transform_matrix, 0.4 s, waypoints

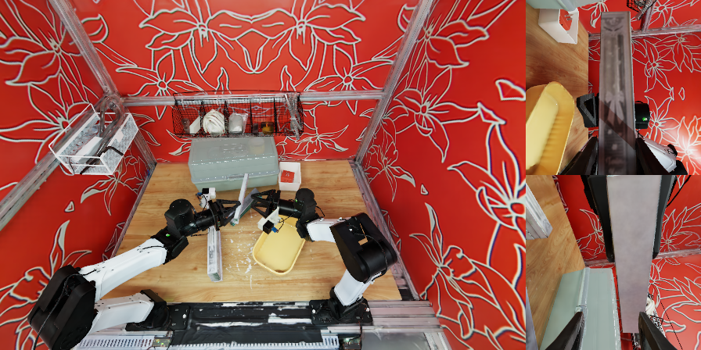R 317 -28 217, 27 96 3, 12 -6 99, 49. L 277 30 245, 45 -88 -11, -1 -13 99, 32. Camera -134 -63 859, 67 0 -74, -3 -100 -3
right matrix: -0.954 0.122 0.274 0.317 0.268 -0.065 0.961 -0.028 0.135 0.990 0.029 0.217; gripper: 0.049
left matrix: 0.891 -0.014 0.454 0.277 0.448 -0.132 -0.884 0.030 0.072 0.991 -0.111 0.245; gripper: 0.032

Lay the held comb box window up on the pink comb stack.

right matrix: -0.793 0.279 0.541 0.329 0.456 -0.316 0.832 -0.081 0.404 0.907 0.124 0.222
left matrix: 0.862 0.031 0.506 0.260 0.458 -0.472 -0.753 0.064 0.215 0.881 -0.422 0.222; gripper: 0.025
